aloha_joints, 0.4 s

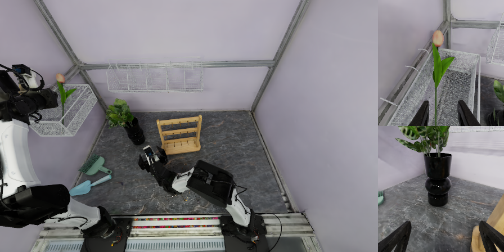R joints 65 123 61 56 32 2, 318 148 128, 84 53 -10, 53 -85 3, 94. L joints 27 92 115 -48 6 9, 408 496 439, 85 32 -42, 31 -95 -10, 33. Camera -51 -60 791, 64 -1 -77, -2 -100 0
[0.474, 1.608, 2.013, -0.831, 0.103, 0.157, 0.35, 1.130, 2.149, 1.057, 0.969, 0.554, 0.029, 1.00]

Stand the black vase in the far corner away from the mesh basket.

[0.569, 1.780, 2.217, -0.956, 0.232, 0.139, 0.34, 1.005, 2.452, 1.498, 0.930, 0.308, 0.002, 1.00]
